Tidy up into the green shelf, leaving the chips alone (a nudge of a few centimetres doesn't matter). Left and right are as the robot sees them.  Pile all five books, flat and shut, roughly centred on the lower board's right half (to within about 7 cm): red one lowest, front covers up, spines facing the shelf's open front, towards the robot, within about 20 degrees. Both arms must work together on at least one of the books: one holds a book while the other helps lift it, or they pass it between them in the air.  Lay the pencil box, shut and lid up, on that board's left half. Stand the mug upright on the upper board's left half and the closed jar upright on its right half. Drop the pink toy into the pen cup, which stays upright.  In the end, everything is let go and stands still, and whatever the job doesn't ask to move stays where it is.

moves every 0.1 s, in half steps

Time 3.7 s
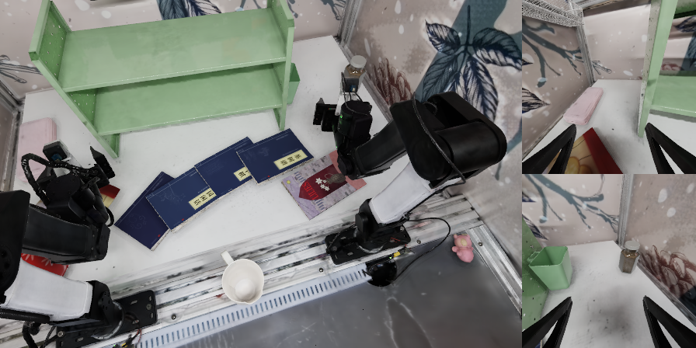C561 R558651395505523597600498495091 L391645344445510583584508554092

R504504516495498497500 L523498509497506495500
R507508531490494494500 L544494521496512491500
R525514572477486489500 L589484541491524479500
R534520603468476487500 L620478559487530472500
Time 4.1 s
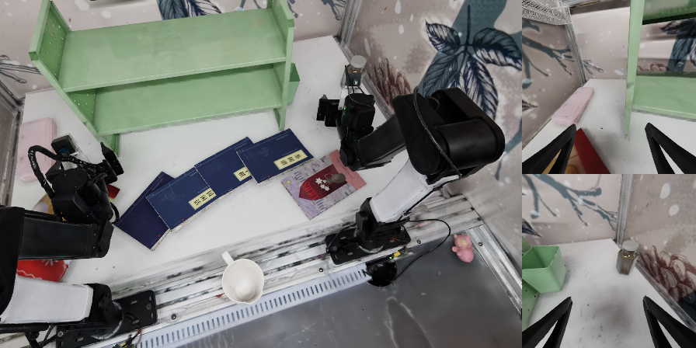C561 R562651401506528596600496495091 L401643349454513588589504546092

R552524611460468488500 L655486551476534465500
R558536600451458493500 L674506534463536463500
R565536569451454501500 L685524503451534466500
R566530548453454509500 L684532481448532471500
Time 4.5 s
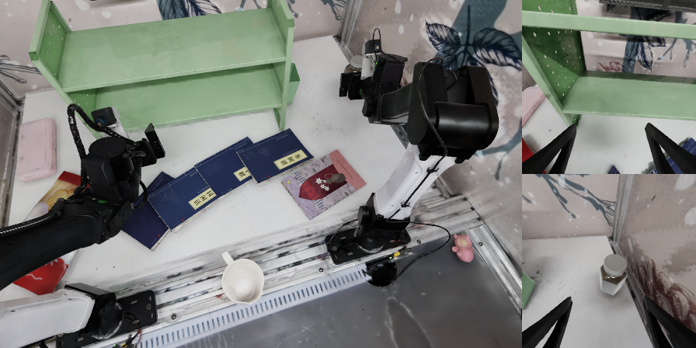C561 R579650420497543590600493506091 L433636357482528594597491521092

R539530518461460511500 L678530451446528477500
R512528499470466511500 L669524433448526481500
R487528487477472509500 L657518407450524487500
R477522489485480507500 L648514393453522492500
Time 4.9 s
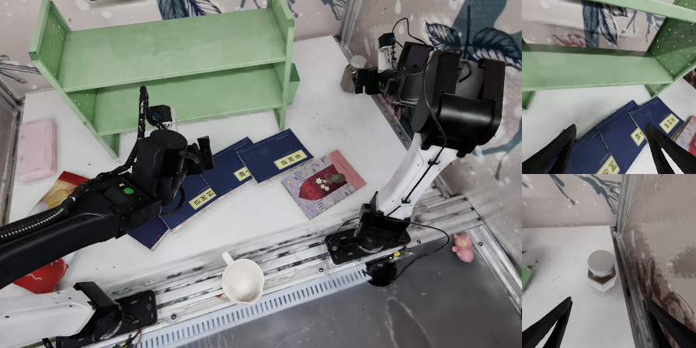C561 R584653422485554583598499519091 L466636347508549587598482501092

R480510494493486506500 L630516370453520500500
R490502500497492505500 L618518358456518506500
R494500501498494502500 L593520339460516513500
R497498503 L574520329463516517500
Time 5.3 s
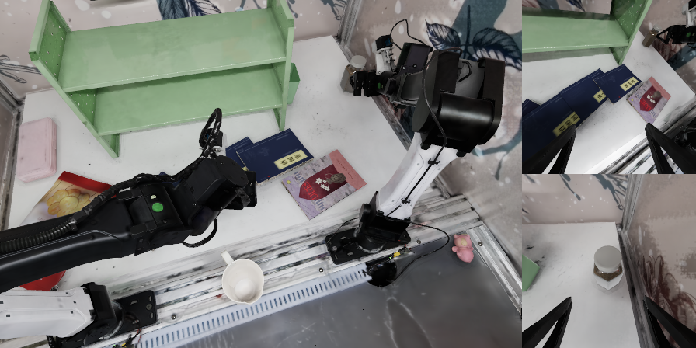C561 R583654421481555581598501522091 L492636323525565572597479485092

R497498505 L543516320468514524500
R499496504 L524512316475514526500
L491512315484514528500
L467512321491514531500
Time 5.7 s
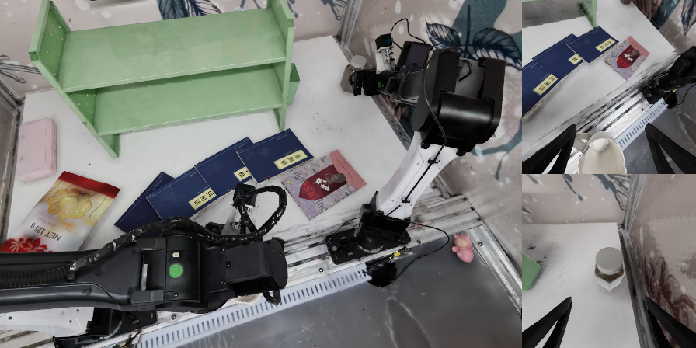C561 R582654421480555581597501523091 L502637290531577556594484470092

L439512342499512531500
L428508363506510527500
L422514401519506520500
L425520431529502512500
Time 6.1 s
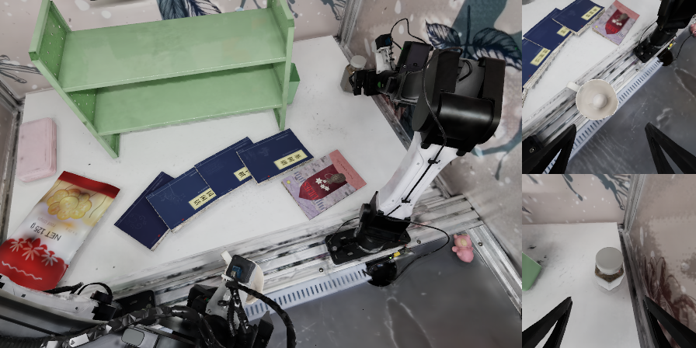C561 R582653421480555581597501523091 L496640263532580551590492457092

L440536471543496500500
L450552497556494493500
L469546517555490488500
L486528522549492481500
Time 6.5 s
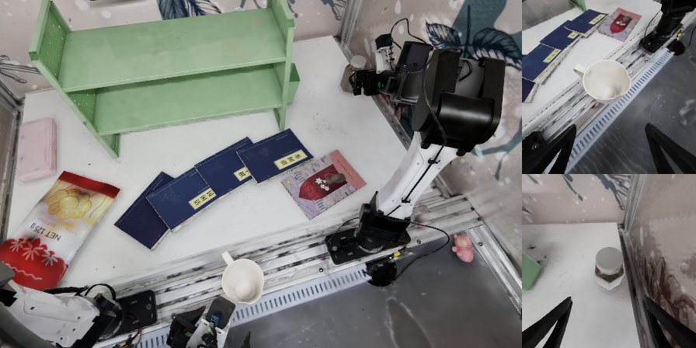C561 R582653421480555581597501523091 L489650258531569565590502456092

L501500522532492480500
L502488520523496484500
L500482518517498492500
L495486515516500496500
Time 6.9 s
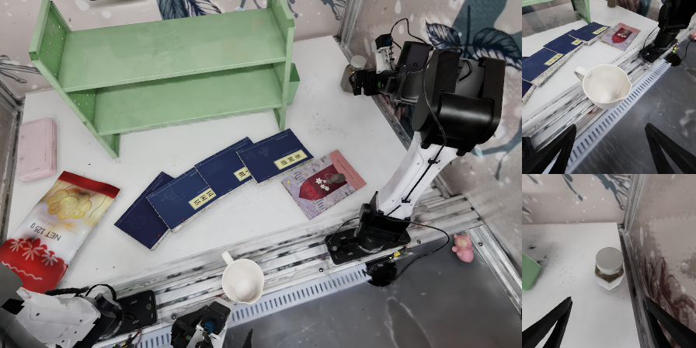C561 R582653421480555581597501523091 L490651258534562570591497458092

L493488516515500501500
L491488514515502501500
L491492512513502503500
L490496510510502506500
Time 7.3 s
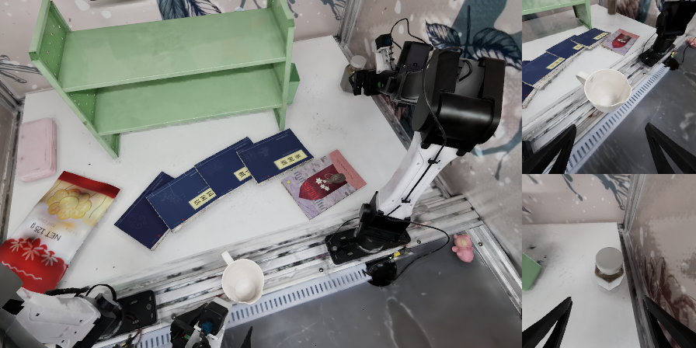C561 R582653421480555581597501523091 L489649260535559573591497458092

L494496508507500505500
L495500505
L496500501
hold
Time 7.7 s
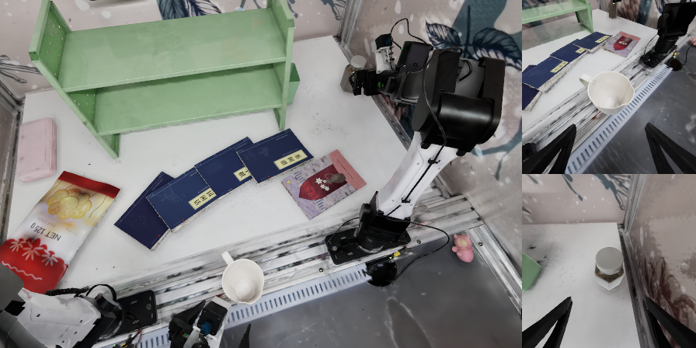C561 R582653421480555581597501523091 L489649260534557575591500458092

hold
hold
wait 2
R500508508502500502500 L505508505
R498516519506500501500 L509516512502500498500
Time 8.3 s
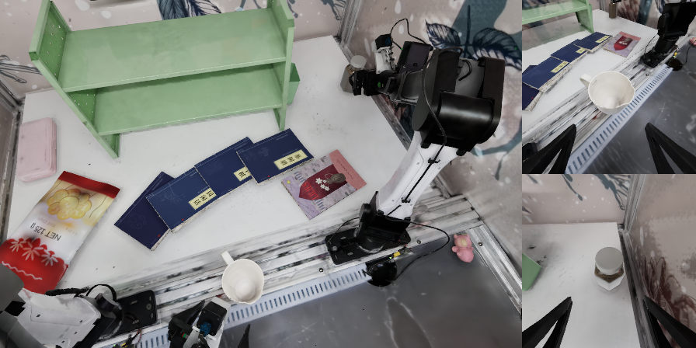C561 R582654422480555581597501523091 L488649260534557575591500458092

R493532541511500504500 L516530527507500496500
R487538558517500504500 L523538540511500493500
R482534574521500503500 L531538544511502493500
R477522581523500503500 L536532541508504490500
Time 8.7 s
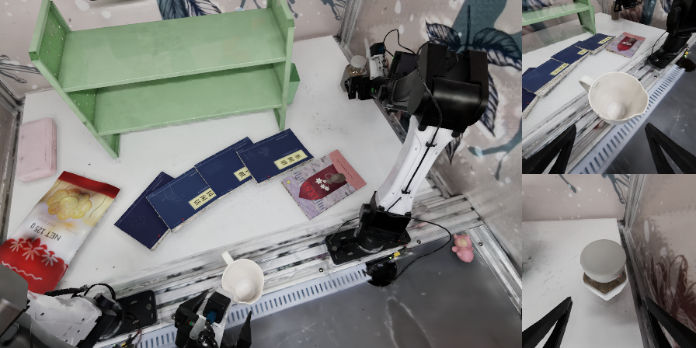C561 R582665429479553582597502523091 L489656267533553578591503459092

R480504572523500503500 L539526538508504488500
R485492559519502502500 L541522536508504488500
R491486535515502501500 L540518532506504488500
R494486520508502500500 L539516528506504488500
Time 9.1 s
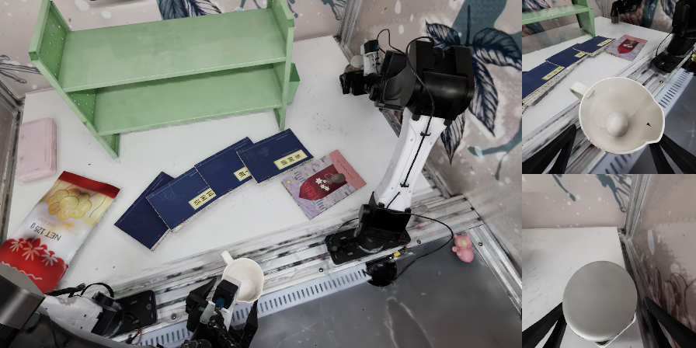C561 R580666437479546586597501523091 L492660273534550580591503459092

R494492508 L534510521504504491500
R493496504 L528506516502504491500
R493498504 L525504513501504494500
R492498502 L521502512501502494500
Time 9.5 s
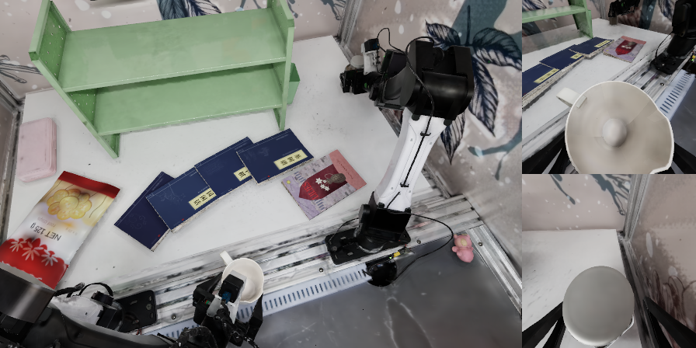C561 R580665438479545587597501523091 L495662276536548580591502458092

R492498502 L518500508501502494500
R496500501 L513498505
L509498504
L509498504
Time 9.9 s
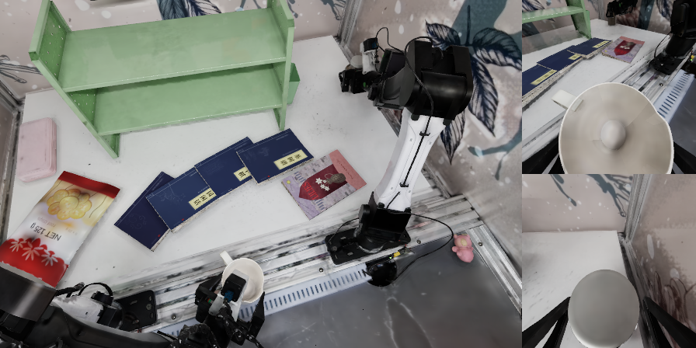C561 R579664438479545587597501523091 L495662276537548580590503457092

L508498506
L507498505
L505498503
hold
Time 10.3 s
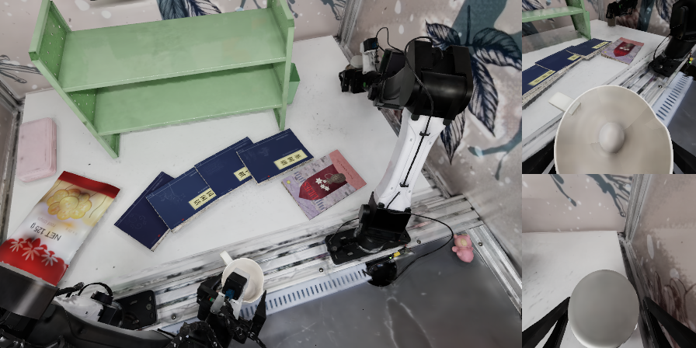C561 R579664438479545587597501523091 L496662277538547580590501457092

hold
hold
hold
hold
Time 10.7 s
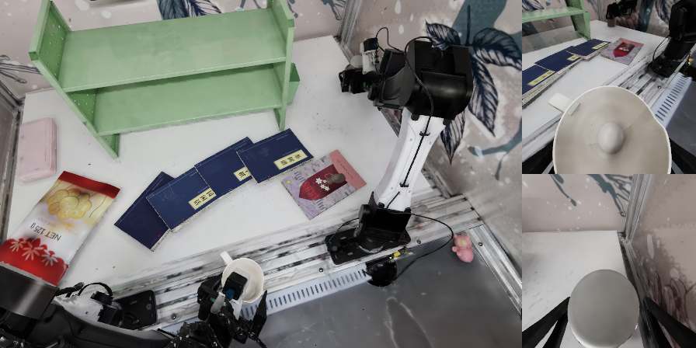C561 R579665438479545587597501523091 L497662277538547580590501457092

R500502498500500500460 L498500500500498500468
R500502498500500500460 L498500500500498500468
R500502498500500500467 L498500500500500500479
R500502498500500500482 L500500500500500500479
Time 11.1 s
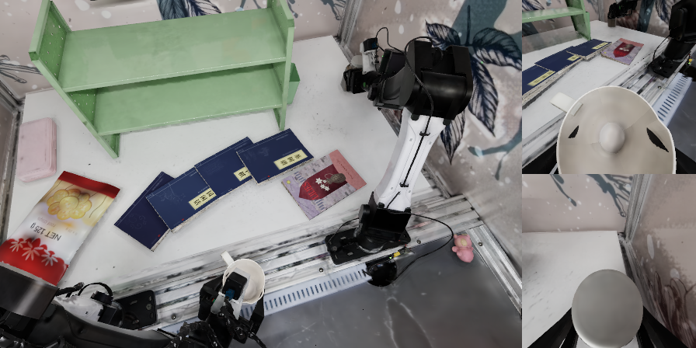C561 R579665438479545587597501523059 L497662277538547580590501457082

R500502498500500500482 L500500500500500500479
R500502498500500500482
R503486493 L500482500
R504470489 L500466500
R499438469 L501428504498498498490
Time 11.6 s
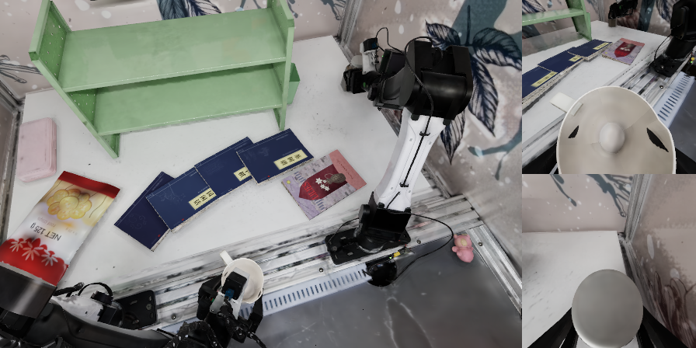C561 R579665438479545587597501523059 L496661277537547580590503457082

R495406452 L506394509495496497490
R481380426 L508374535491490498490
R473358418510496500490 L500376564487486505490
R459356401516496498490 L488388601481480515490
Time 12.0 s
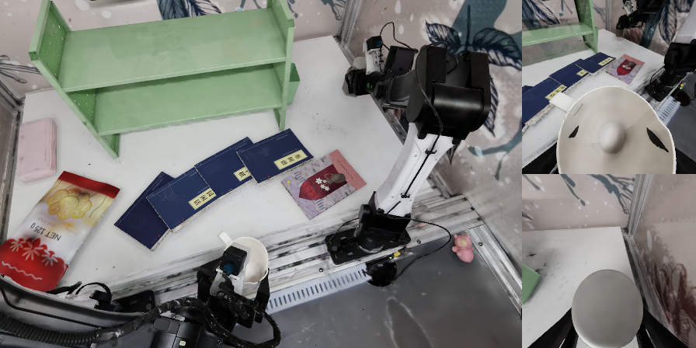C561 R577655425479550584597503523059 L498641285532548582594496466082

R446364389516496498490 L483394623476478520490
R436378379512496499490 L471394634475482516490
R431386378510494500490 L462396632474488512490
R437390377510496500490 L444398623477496507490
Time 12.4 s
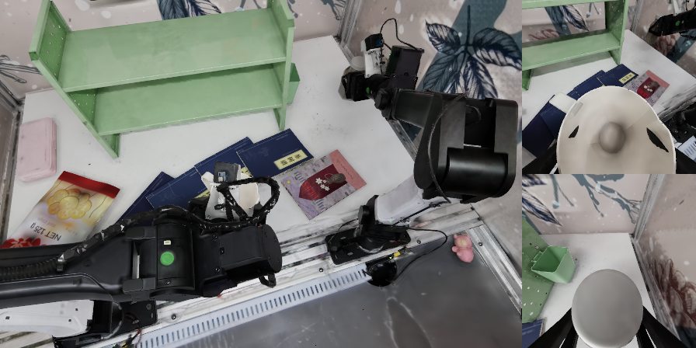C561 R567639405477547585597502526059 L491624311512558581599498487082

R443398374508498500490 L437392619482500502490
R442406370 L424390608489504498490
R443412365 L416386599495506495490
R442416372500500500490 L404382583503508495490
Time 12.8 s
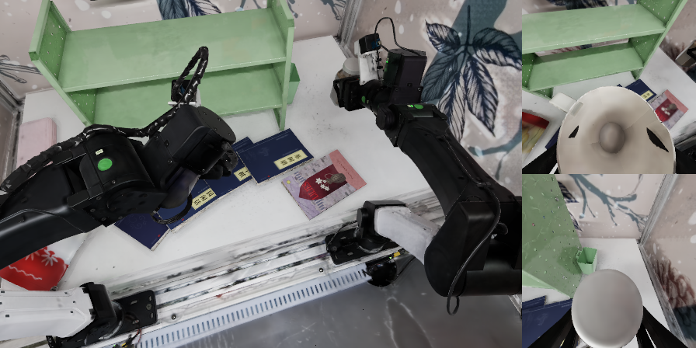C561 R555625384473544586595500530059 L474608332503562579600498498082

R445418377498500500490 L396378575509510494490
R444404396500500500490 L394380557516512496490
R441382413504500501490 L393382543520512498490
R438362434509498504490 L411394533521514501490
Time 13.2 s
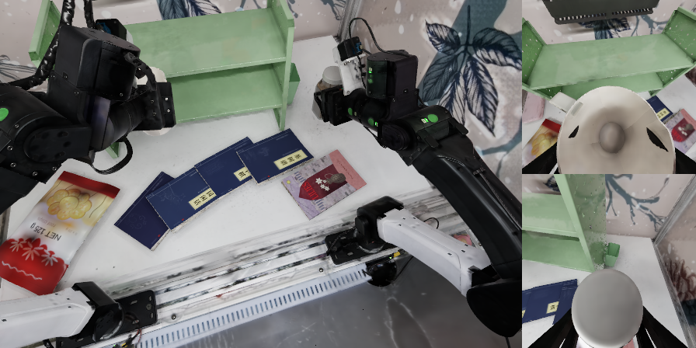C561 R539614367465549580591499541059 L451594344496558581600499505082

R440354452509500504490 L425402531523516501490
R438350473510500506490 L445414545521518501490
R431356485510498506490 L454420560523518501490
R425370503510500506490 L470426587522518499490
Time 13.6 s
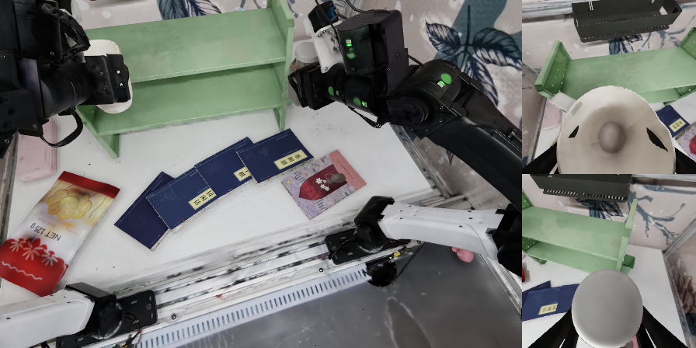C561 R522596361458549576587497550059 L435586350492555583600502508082

R421378514510500508490 L484436608522520497490
R416392536511504512490 L494442627520520496490
R410402553511508514490 L498442634519520494490
R411418569511508514490 L499442631521520493490
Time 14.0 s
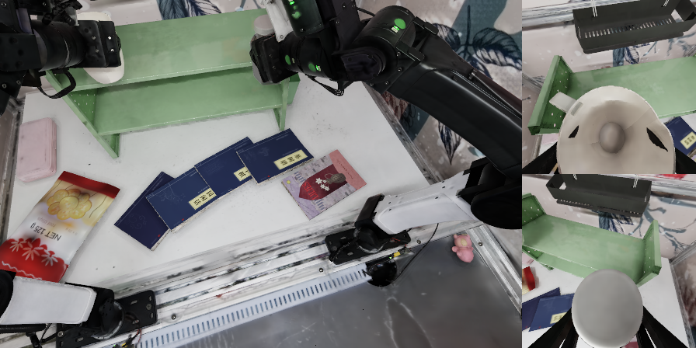C561 R505588368457552574585496552059 L428585369493557582600503507082

R414424581512508516490 L500444627523518495490
R429430592514506517490 L502456610523518495490
R438426604517506521490 L505464602521516495490
R449430608517504521490 L510468580521516495490
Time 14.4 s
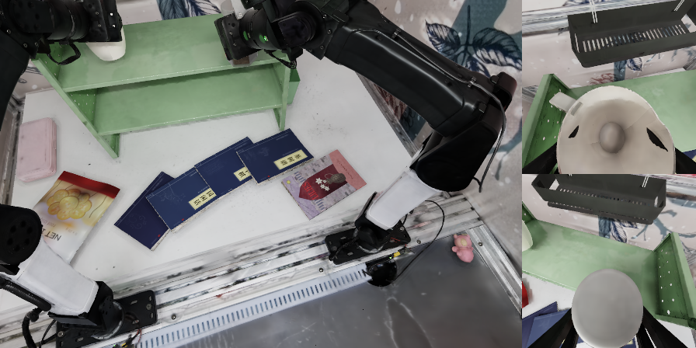C561 R491589383461555574587495549059 L425588386494557582600502506082

R451432608519500520490 L513466565522514497490
R458440596519496520490 L518458541522514497490
R466446586519494520490 L518446527524514497490
R476444565519494520490 L519440520526512496490
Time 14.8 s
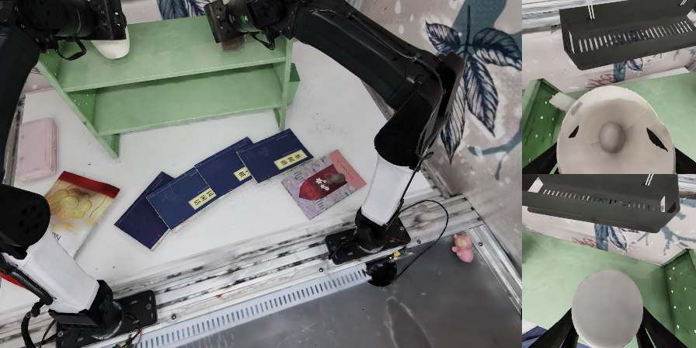C561 R485594399462555574588496548059 L424590390495557582600502505082

R481436550521496520490 L517440519524512497490
R487428525520496518490 L518442516524510497490
R492426512518496516490 L518444514522510497490
R495426507518496516490 L515448513520510498490
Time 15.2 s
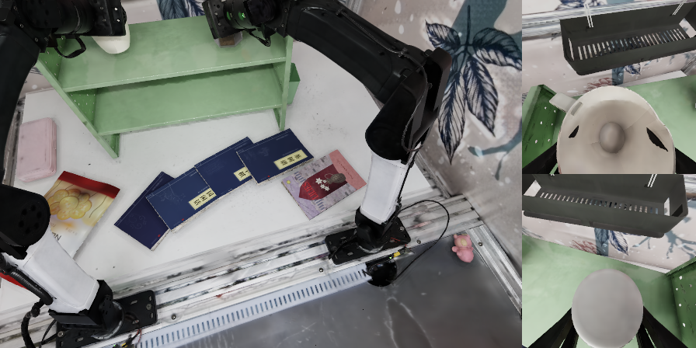C561 R483595403460554574587497549059 L425588391497554584600501502082

R497426507518498514490 L510458510516508498490
R499426506518498514490 L507472505512504497490
R499426506518498514490 L502488502
R501432504516500515490 L500496498
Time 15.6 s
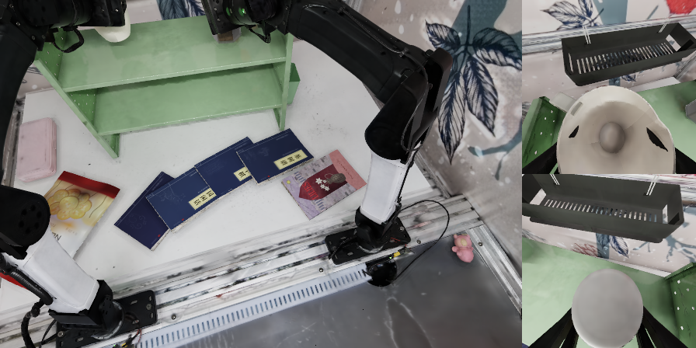C561 R483591403458550576587498550059 L427583393500548588600500500082

R503446503513500511490 L499500494
R504464499508500508490 L499502494
R505476497505500505490 L499502494
R505482495 L499504494
